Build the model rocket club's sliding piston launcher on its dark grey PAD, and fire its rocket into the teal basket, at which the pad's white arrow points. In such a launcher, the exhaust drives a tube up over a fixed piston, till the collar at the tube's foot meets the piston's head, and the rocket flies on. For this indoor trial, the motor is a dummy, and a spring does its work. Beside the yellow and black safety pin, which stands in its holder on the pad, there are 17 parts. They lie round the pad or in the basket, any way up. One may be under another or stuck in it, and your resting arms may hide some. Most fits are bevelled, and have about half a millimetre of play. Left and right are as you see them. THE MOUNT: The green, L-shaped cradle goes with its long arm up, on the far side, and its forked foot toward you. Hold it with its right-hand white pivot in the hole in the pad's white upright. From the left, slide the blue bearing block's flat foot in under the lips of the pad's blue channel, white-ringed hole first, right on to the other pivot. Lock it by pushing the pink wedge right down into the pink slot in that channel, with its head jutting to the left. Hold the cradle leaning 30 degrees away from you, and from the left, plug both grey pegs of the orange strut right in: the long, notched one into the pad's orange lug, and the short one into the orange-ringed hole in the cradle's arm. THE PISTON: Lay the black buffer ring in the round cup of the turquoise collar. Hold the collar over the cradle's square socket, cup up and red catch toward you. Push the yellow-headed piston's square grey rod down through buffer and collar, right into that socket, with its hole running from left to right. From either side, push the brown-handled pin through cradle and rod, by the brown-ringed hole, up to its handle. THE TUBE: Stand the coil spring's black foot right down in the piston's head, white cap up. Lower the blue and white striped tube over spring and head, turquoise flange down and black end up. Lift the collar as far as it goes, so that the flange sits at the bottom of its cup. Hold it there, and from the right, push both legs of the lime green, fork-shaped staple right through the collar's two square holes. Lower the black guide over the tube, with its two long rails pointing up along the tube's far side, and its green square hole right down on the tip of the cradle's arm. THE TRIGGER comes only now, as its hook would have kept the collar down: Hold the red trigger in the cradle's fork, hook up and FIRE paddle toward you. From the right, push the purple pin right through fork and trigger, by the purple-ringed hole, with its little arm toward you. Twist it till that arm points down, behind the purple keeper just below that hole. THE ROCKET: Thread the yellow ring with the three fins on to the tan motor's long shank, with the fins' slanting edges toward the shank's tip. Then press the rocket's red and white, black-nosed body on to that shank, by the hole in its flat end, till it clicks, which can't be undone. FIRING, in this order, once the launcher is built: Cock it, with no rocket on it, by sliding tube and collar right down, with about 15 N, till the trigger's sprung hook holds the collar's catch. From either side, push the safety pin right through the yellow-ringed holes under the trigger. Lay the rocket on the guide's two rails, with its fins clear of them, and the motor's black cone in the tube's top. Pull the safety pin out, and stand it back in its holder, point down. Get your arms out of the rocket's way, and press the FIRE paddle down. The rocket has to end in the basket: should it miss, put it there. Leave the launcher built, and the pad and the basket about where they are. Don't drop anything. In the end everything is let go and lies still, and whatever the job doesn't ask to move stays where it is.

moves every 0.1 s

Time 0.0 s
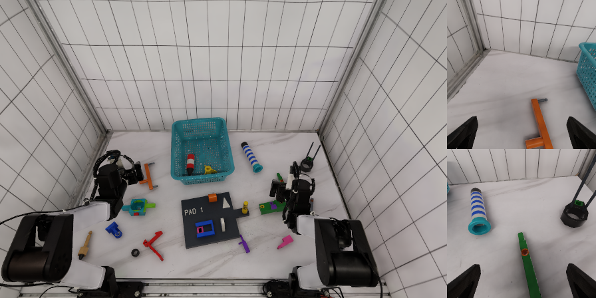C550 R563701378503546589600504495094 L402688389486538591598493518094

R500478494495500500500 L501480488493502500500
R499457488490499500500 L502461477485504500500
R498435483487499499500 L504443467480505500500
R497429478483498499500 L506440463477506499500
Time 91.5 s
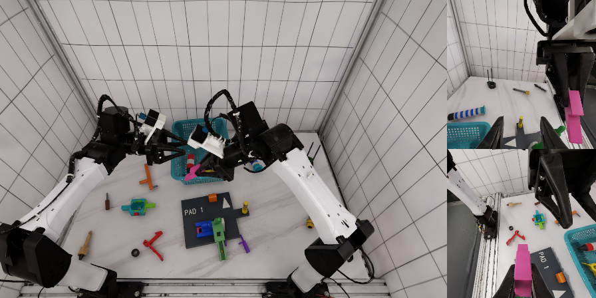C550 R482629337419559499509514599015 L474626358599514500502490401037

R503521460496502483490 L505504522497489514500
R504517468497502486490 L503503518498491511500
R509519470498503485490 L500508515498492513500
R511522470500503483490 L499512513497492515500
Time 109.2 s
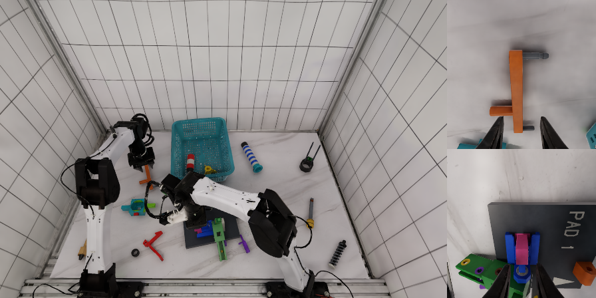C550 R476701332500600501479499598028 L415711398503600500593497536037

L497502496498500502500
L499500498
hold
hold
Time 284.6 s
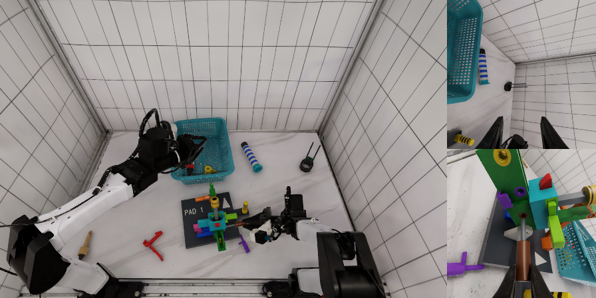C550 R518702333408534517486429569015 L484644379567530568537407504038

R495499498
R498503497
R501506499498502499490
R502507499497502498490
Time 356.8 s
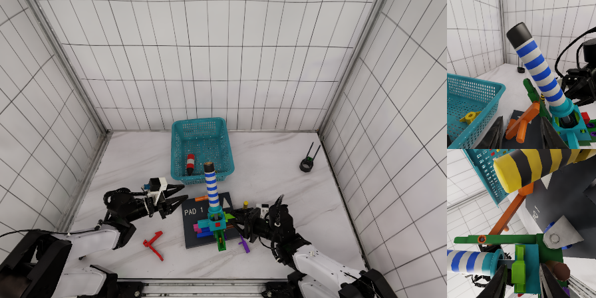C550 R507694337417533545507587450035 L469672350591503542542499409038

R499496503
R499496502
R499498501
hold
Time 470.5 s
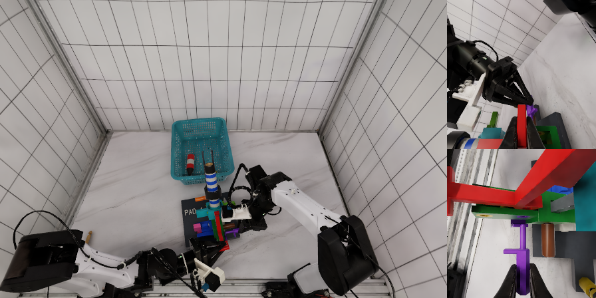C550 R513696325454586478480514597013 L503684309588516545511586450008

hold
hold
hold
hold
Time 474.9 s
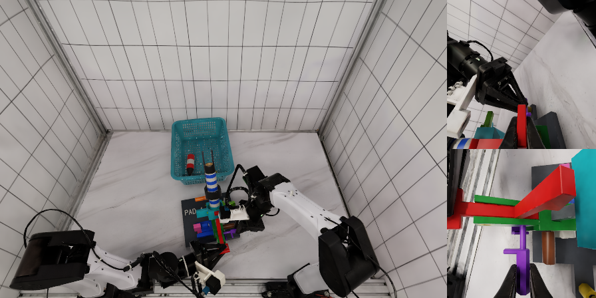C550 R511696324453585479480513597013 L503686308588515545511586450008

hold
R498500501
R497500501
R497500501
hold
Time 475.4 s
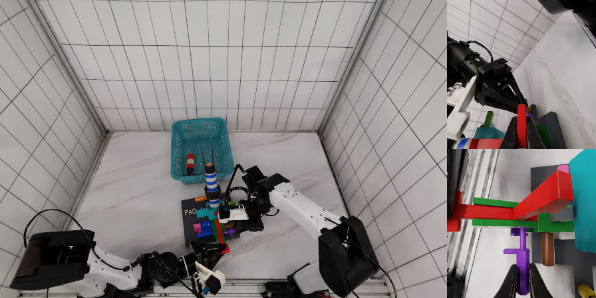C550 R510696324452585479480512597013 L503686308588515545511586450008

hold
hold
R497500500
R494500500
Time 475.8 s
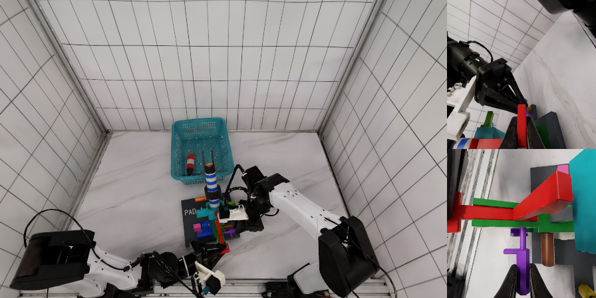C550 R510696324452585479480513597013 L503686308588515545511586450008

R492500499
R491500499
R492500499
R490500499
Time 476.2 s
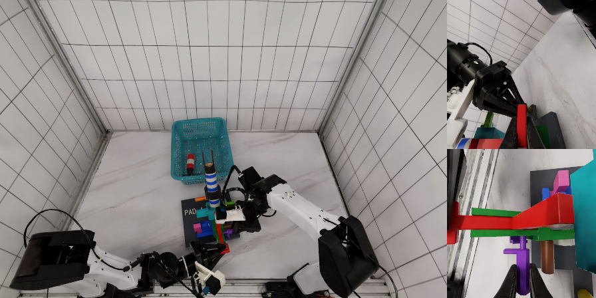C550 R508696324453586480480511597013 L503686308588515545511586450008

R490500499
R491500499
R491500499
R491500499
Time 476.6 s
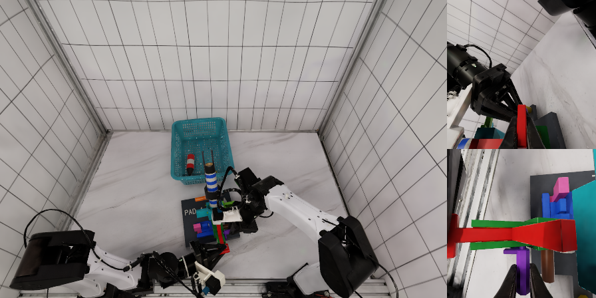C550 R506696323452586481480511597013 L503686308588515545511586450008

R493500499
R495500500
R496500500
R496500500
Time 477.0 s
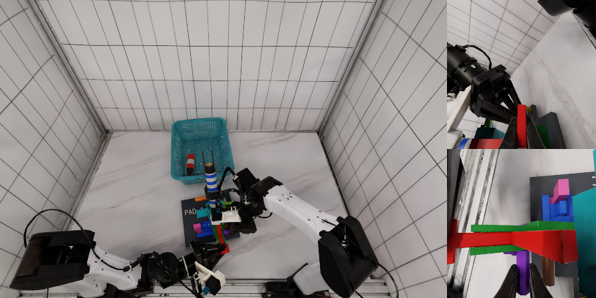C550 R505696323453586481480511597013 L503686308588515545511586450008

R496500500
R497500500
R496500500
R497500500
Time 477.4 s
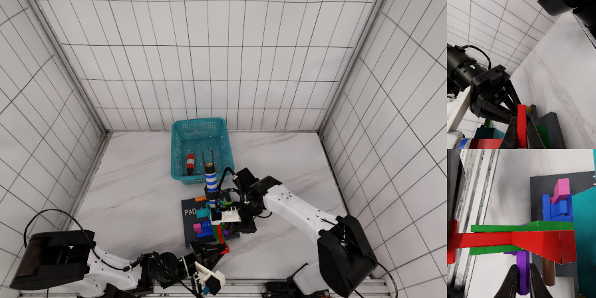C550 R505696323453586480481512597013 L503686308588515545511586450008

R497500500
R497500500
R497500500
R497500500 L500500499500499500514
R497500500 L500501499499499500514
R497500500 L487499493499499500512
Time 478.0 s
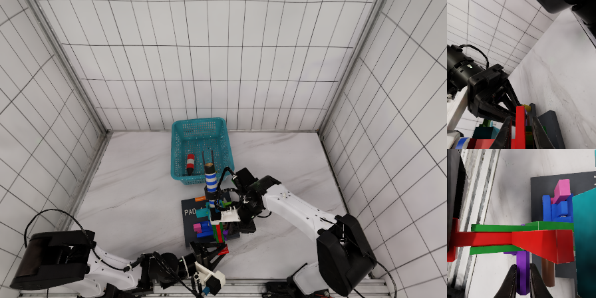C550 R504696323453586480481513597013 L503687308587517546509586450020

L475495487
L463489481
L460485481499499497500
L472491488
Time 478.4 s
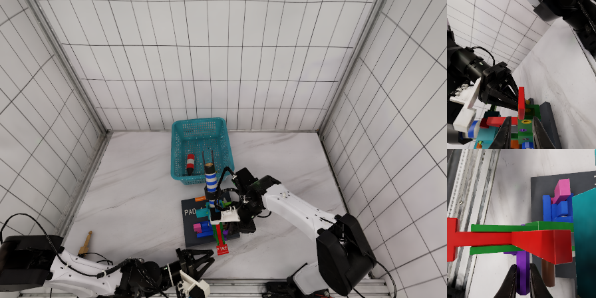C550 R504696323453586479481513597013 L492683301589514544511586450021

L473497507501494503505
L472503523502491507505
L466501529503490508500
R499500500504499502490 L467498533504491508500
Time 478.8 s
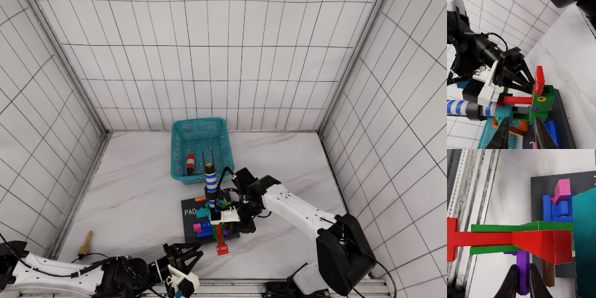C550 R504696323453586479481513597013 L483680307584514552515587452025

R500499500509500502490 L469505532504492512500
R500499500513500503490 L471511532504493515500
R500499500512500503490 L482510519502497513500
R500499500513500503490 L484505518500497512505
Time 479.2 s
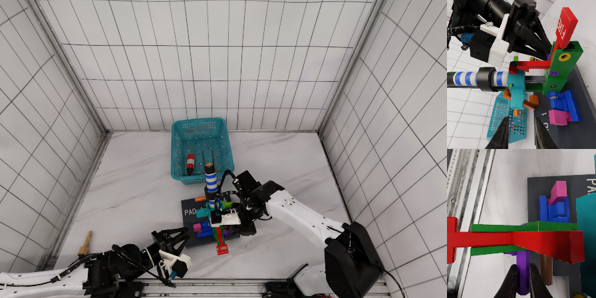C550 R504696323452587487481504598013 L473683318575522563511589456026

R500499500513500504490 L483498521499495510505
R500499501515500504490 L479489528499492508500
R500499501517500504490 L477488531498490507500
R500499501518500504490 L478490530496489507500
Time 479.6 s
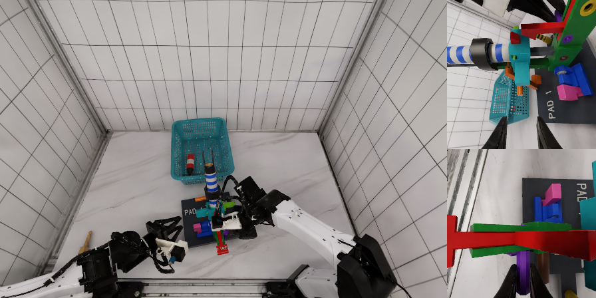C550 R504696323450586497481492598013 L466683327565530570508589454029

R500499501516500504490 L483492524496492506500
R500499501516500504490 L482494524494491506500
R500499501517500505490 L479493526494489506500
R500499501515500504490 L483490522495491504500
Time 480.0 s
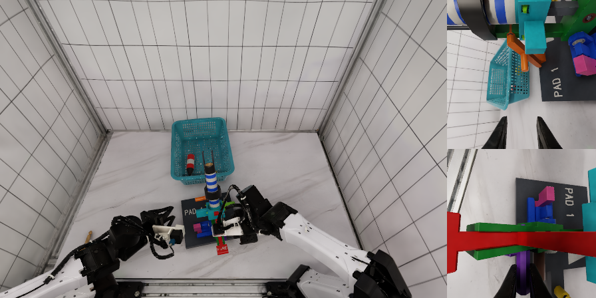C550 R504696322446583513481473594013 L457685338549542576508585448029

R500499501516501504490 L482490523495490503505
R500499501517501504490 L479492525494488503505
R500499501515501504490 L483491522495490502500
R500499502515500505490 L481491523494488501500
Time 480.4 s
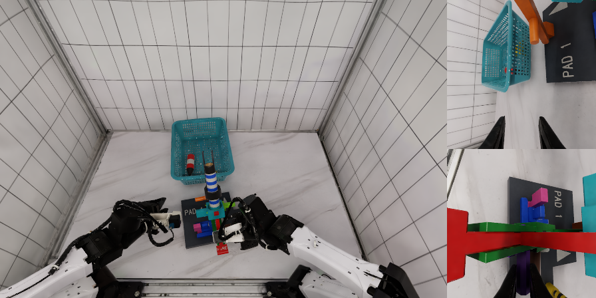C550 R504696322444579526482458589013 L450686345534552578509581442034

R500499502516500505490 L478491525493487501500
R500499502515500504490 L481491522495488500500
R500499502510500503490 L479490523495488499500
R499499502506500502490 L477495524493486500500
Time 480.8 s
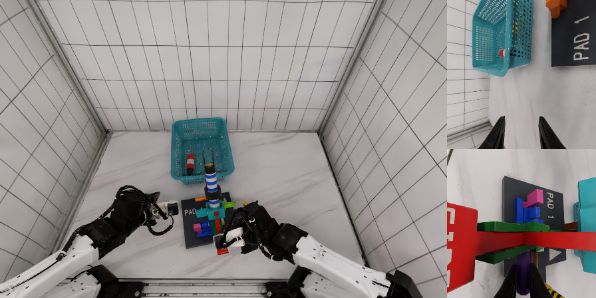C550 R504696322442574534483449584013 L442688352520561577514576436034

R499499502504500501490 L478492522495487499500
R500499502504500501490 L478492524495487499500
R500499502503500502490 L474495523494486500500
R500499502503500502490 L476495522495487500500
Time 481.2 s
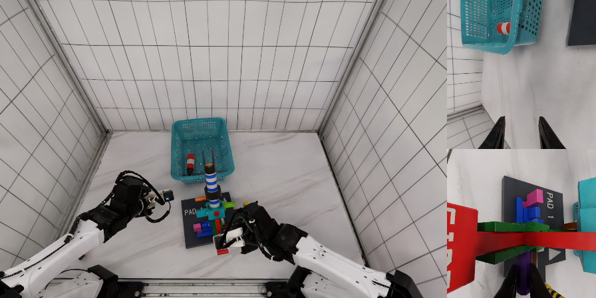C550 R504696322442574534483448584013 L433690359507569572522570432034

R500499502503500502490 L474497522495486500500
R499499502503500502490 L471499522495485500500
R500499502503500502490 L473498521495486499500
L470499520495485499500
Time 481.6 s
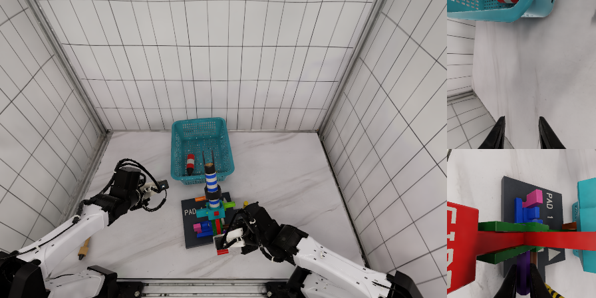C550 R504696322442573535484447583013 L424693365495575566531564430034

L468501519494484499500
R499499502 L470500517495486500500
L468503516494485500500
L466505513493485500500
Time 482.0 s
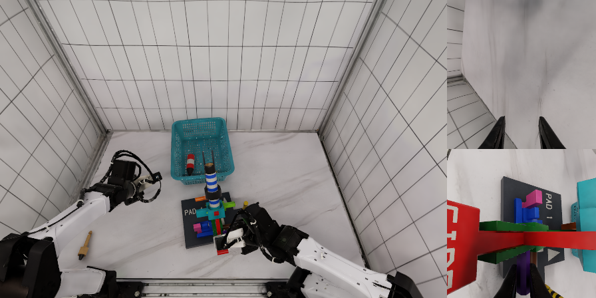C550 R504696322441573536484446583013 L414697370485581557542558430034

L468504513494486499500
R500499501 L465506510494485499500
R500499501 L464507508493484499500
R500499501 L467506507494485499500
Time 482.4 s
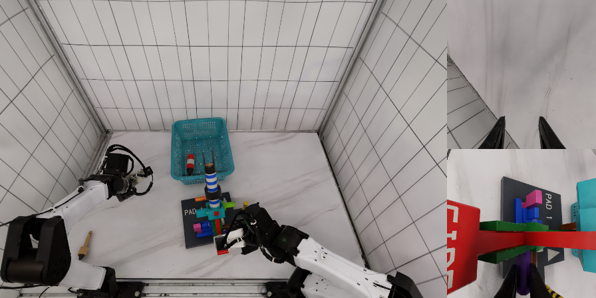C550 R504696322441572536484446583013 L402702372477586546553551432034

R500499501 L466508504493485499500
L464510501492484499500
L468508500493486499500
L466509497492484498500
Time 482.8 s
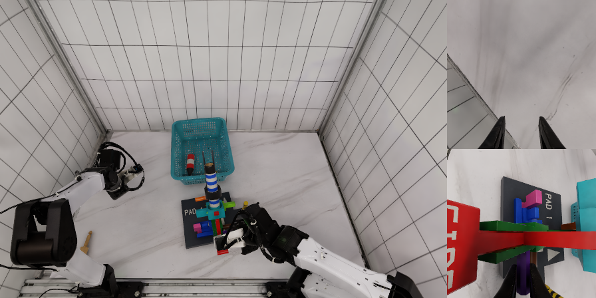C550 R504696322441572536484446583013 L392707372472590534564544437034

L466511493491483498500
L470508494493485498500
L469511489492484497500
L469512485490483496500
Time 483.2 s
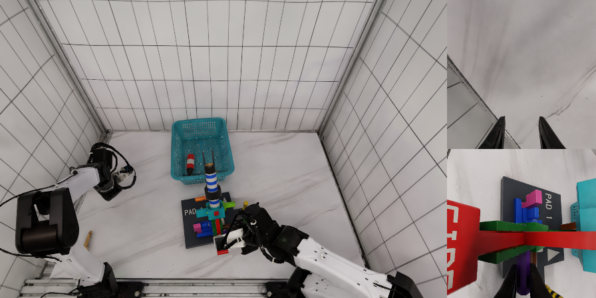C550 R504696322441572536484446583013 L382711369469593521574537444034

L474508489492486497500
L475509484491485496500
L476510477490483495500
L475510470488480494500
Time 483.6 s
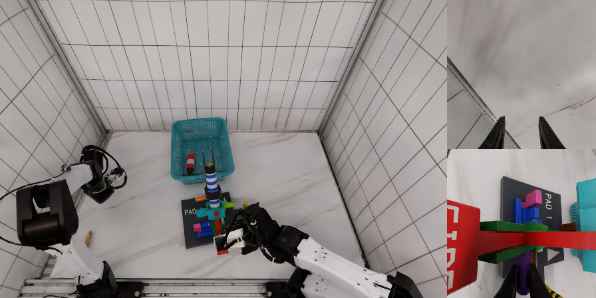C550 R504696322441572536484446583013 L373716364470595507584529454034

L477510464486478493500
L488505458486478491500
L496501455486478490500
L503497454486479490500
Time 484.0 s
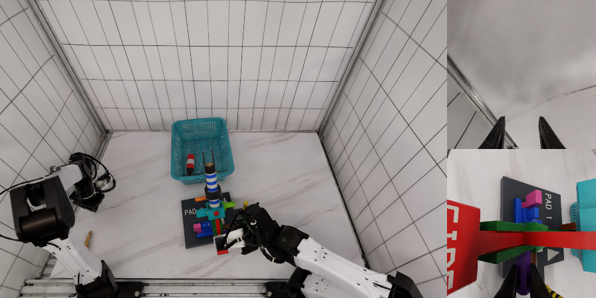C550 R504696322441572536484446583013 L367718352477597489594519471034

L508494458487481491500
L510493463489484492500
L509493474492489494500
L508492477493490494500
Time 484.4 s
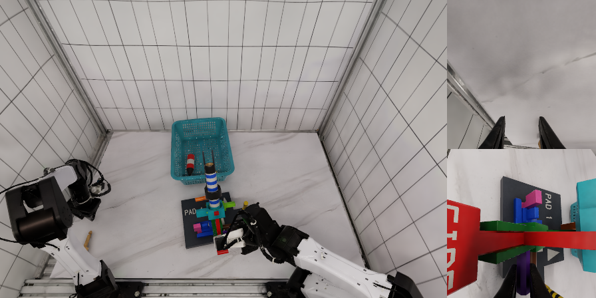C550 R504696322441572536484446583013 L368718343485596477598511483034

L508491479494491495500
L508491479494492495500
L507490481495493496500
L507490483496493496500
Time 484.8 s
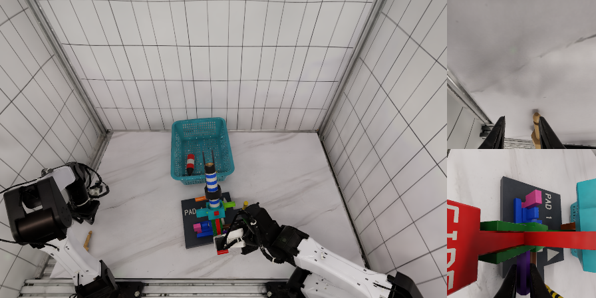C550 R504696322441572536484446583013 L369717339489595472599508489034

L507490483496493496500
L507490483496494496500
L507490483496494496500
L507490486497495497500
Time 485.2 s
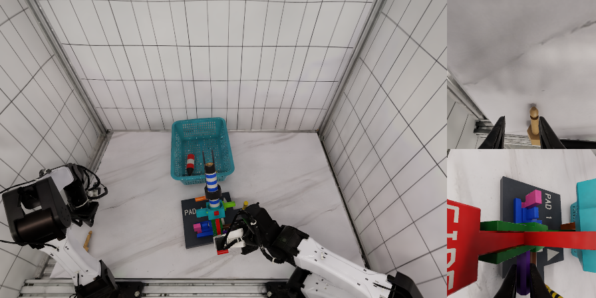C550 R504696322441572536484446583013 L369717337492595469600506494034

L506490488498496497500
L506491490498498497500
L505491491498498498500
L505491491499498498500
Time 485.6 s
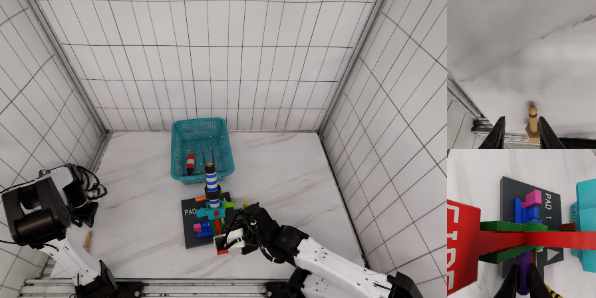C550 R504696322441572536484446583013 L370717336493594468600505495034

L505491492
L504492493
L503496494
L503499496
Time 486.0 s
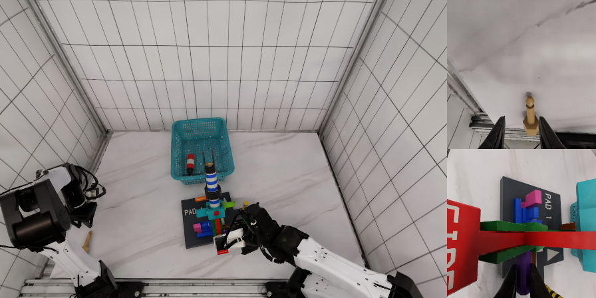C550 R504696322441572536484446583013 L371714334495594468600504497034

L501501498
hold
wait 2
L502499495498498499500
L503497491497496498500
